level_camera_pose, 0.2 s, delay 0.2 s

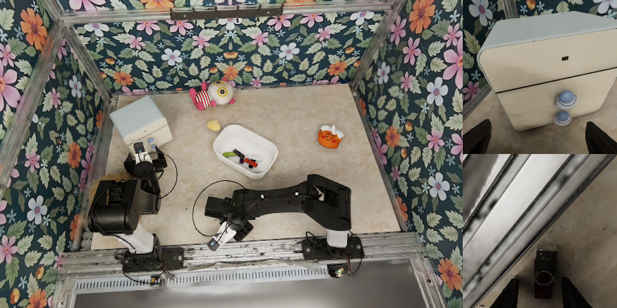R -2 975 228, -8 99 -10, -70 1 72, 40. L -340 893 503, -34 23 91, 94 8 33, 92. Camera 994, -1 87 49, 100 1 0
R500744307492599490430501572040 L415723376466523591594508533092

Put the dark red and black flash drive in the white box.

R499745308491599490432501573039
